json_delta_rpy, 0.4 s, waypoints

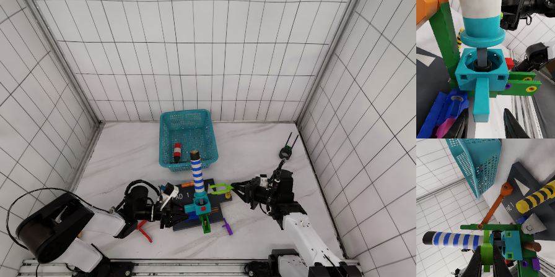R 255 -161 160, 46 82 -34, -48 -9 -87, 11. L 180 23 97, 6 -97 -26, -83 -19 53, 38. Camera -123 -60 886, 65 0 -76, 0 -100 0

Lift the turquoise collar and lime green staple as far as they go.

{"right": {"grip": 0.00}, "left": {"position": {"x": 12.5, "y": -7.8, "z": 8.9}, "rotation": {"roll": -1.5, "pitch": -2.4, "yaw": 2.0}, "grip": 0.40}}
